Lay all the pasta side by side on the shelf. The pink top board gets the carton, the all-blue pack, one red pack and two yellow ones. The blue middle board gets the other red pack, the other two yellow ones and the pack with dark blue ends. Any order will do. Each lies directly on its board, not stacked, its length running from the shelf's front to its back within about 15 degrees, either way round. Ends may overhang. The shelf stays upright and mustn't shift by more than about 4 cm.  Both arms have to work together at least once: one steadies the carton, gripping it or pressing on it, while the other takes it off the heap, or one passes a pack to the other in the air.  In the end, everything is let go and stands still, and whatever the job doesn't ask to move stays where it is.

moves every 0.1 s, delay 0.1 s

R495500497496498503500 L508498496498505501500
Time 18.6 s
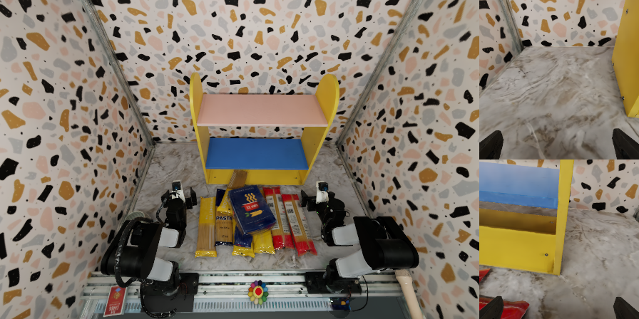C550 R589703372493525597599493509095 L440701369480517597598506519096

R489500494493496507500 L516496493496510502500
R482498491489493512500 L526492488493517503500
R477498490486491516500 L535492485491522504500
R472501489482489518500 L540498483487526505500
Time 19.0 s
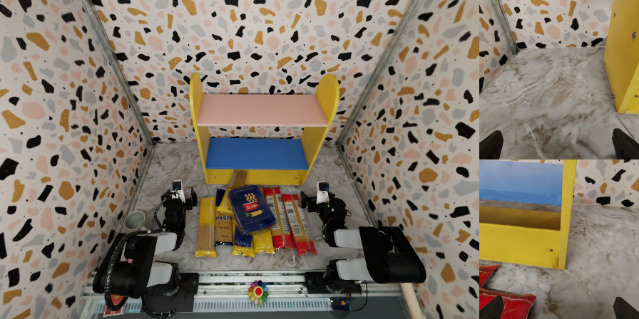C550 R587702370488530595599501513095 L444696366490518598599508509096

R470506486479488520500 L542503483484527506500
R470509484477488520500 L542503484484528506500
R470509483476487521500 L543498485485529506500
R470507483477487521500 L543496483486529505500
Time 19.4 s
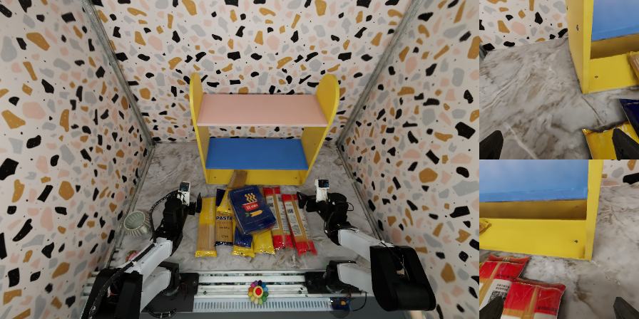C550 R579702366472543586596520521095 L455695361512531594598512483096

R470503483478488521500 L543495482486529505500
R471501482479488521500 L543493481487529505500
R472498482479488521500 L541492480488529505500
R472496483480488521500 L541490479488529504500
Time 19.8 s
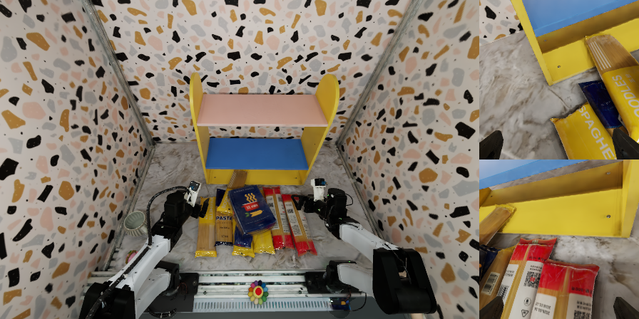C550 R571702361455552572588542524095 L466694355534544583590512457096

R472497483479488521500 L540488479489529504500
R472498482479488521500 L541488479489529504500
R473498481478488521500 L540489478489529504500
R473496481479488522500 L540489476489529504500
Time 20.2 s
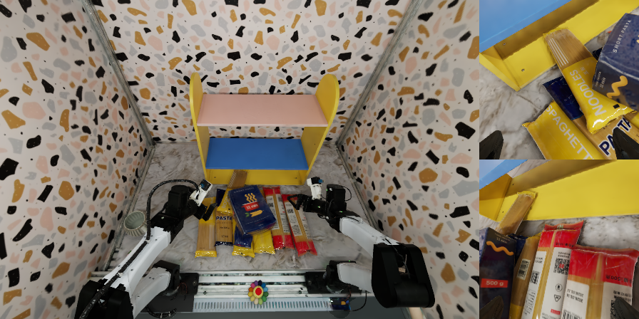C550 R564702357439555557576561523095 L476691350551555566575509434096

R473494482479488522500 L539488475489529503500
R473494481479488522500 L540487475489529503500
R473492481480488521500 L538487475489527502500
R479492485485490517500 L527490479492521501500
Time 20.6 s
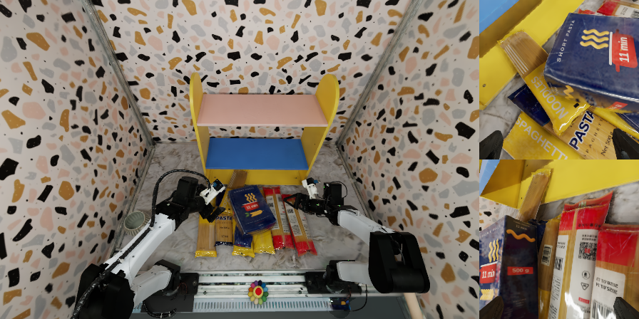C550 R558701353425552541562577516095 L487688345563563544555504416096

R478491484485490517500 L523490480493518501500
R476491483484489518500 L520490482493516501500
R479491486487490515500 L518489486495513500500
R480491486487491515500 L512490490497509499500
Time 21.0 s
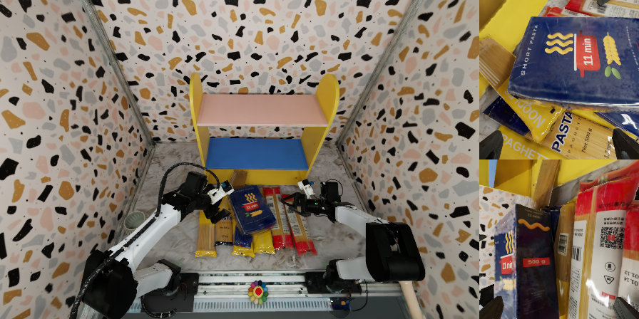C550 R553700349416547529551586509095 L492687341567568531542499409096

R482490487488492514500 L507493491498506498500
R482490487488492513500 L506493493499505498500
R484490490490493512500 L506492495500504497500
R488489493493494510500 L506491496500504497500
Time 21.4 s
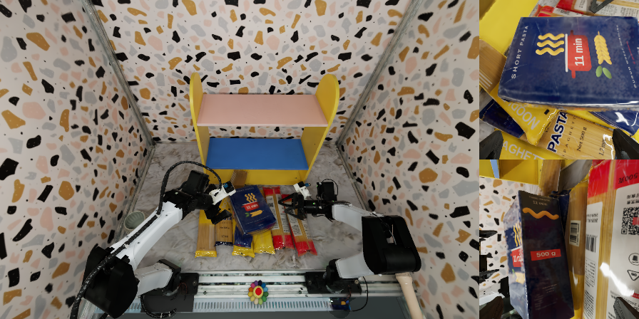C550 R549700347411541520543590503095 L493688340567569529541499409096

R489490493494494510500 L506491496500504497500
R488490493494494510500 L505492497500503498500
R487491492493494510500 L504493498
R488491493493494510500 L502497499
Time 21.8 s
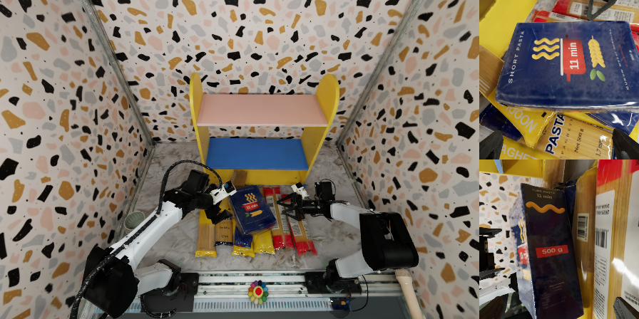C550 R547699345409537516538593499095 L494686339569567527538498408096

R491492494495495508500
R493492495497496506500
R494492496498496505500
R495493496498496505500
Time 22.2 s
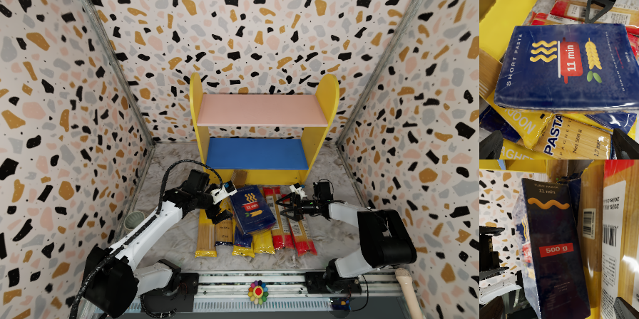C550 R546698345407535513535594497095 L494685339569567526538497407096

R495493496498496505500
R496493496498497504500
R496494496499497503500
R498496497498498502500
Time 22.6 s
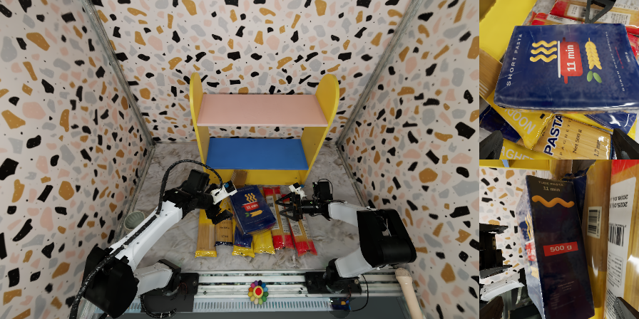C550 R545697345406532511532595497095 L494685339569567526538497407096

R499498498
hold
R500502498
R500502499
